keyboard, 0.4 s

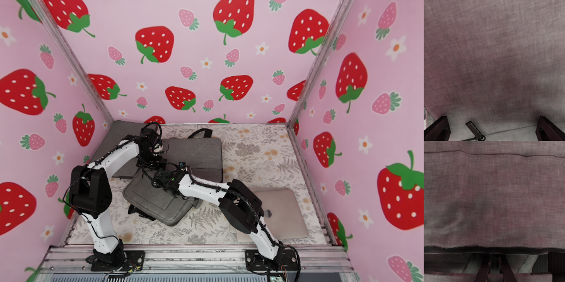R -143 811 370, 0 91 42, 100 -1 3, 12. L -302 799 480, 3 99 12, 97 0 -23, 90. Camera 879, -2 78 63, 100 2 0

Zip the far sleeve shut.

R> x4 L> f1
